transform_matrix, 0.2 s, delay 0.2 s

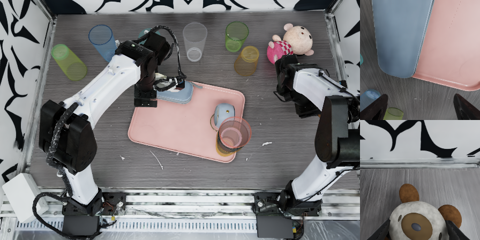R 314 -427 70, -4 -76 -65, -100 1 5, 61. L 352 133 109, 11 9 -99, -99 0 -11, 89. Camera 2 1 873, 31 3 -95, 0 -100 -3
right matrix: 0.029 -0.999 -0.037 0.314 -0.650 0.009 -0.760 -0.427 0.759 0.046 -0.649 0.070; gripper: 0.061
left matrix: 0.007 -0.993 0.115 0.352 -0.996 0.004 0.091 0.133 -0.091 -0.115 -0.989 0.109; gripper: 0.089

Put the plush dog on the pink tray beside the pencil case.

right matrix: 0.163 -0.980 0.115 0.330 -0.637 -0.193 -0.746 -0.362 0.753 0.048 -0.656 0.103; gripper: 0.054
left matrix: 0.231 -0.935 0.270 0.332 -0.973 -0.230 0.035 0.175 0.029 -0.271 -0.962 0.114; gripper: 0.090
